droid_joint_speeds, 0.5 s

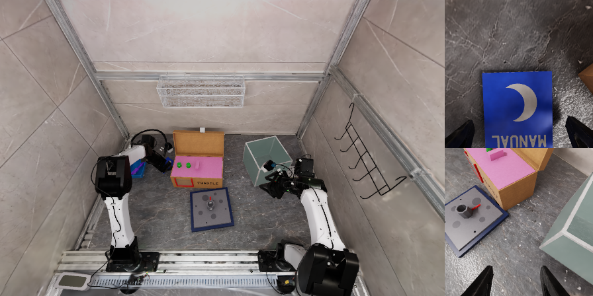R joints -11 65 50 -48 -43 -52, 269 -243 200, 46 61 -65, 79 -61 -1, 50. L joints 2 127 91 -36 14 38, 488 279 23, 30 -24 -92, -62 -78 1, 94. Camera -131 -48 905, 65 -1 -76, 0 -100 1

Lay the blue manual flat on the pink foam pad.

[0.00, 0.00, 0.00, 0.00, 0.00, 0.00, 0.48, 0.00, 0.03, -0.03, 0.05, 0.00, 0.00, 0.00]
